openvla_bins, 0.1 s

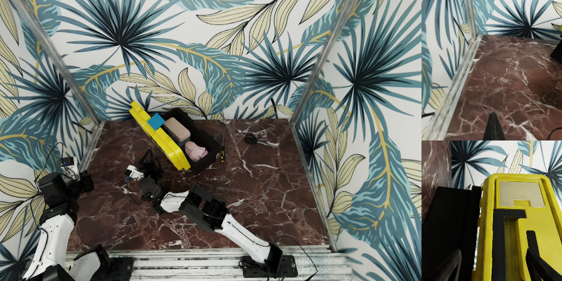R -256 68 918, -6 -85 52, -16 -51 -84, 75. L -500 131 829, -16 -40 90, 98 -14 11, 0. Camera 925, 0 -60 -80

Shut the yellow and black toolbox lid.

131 125 130 128 127 127 182 128 128 128 128 128 128 0
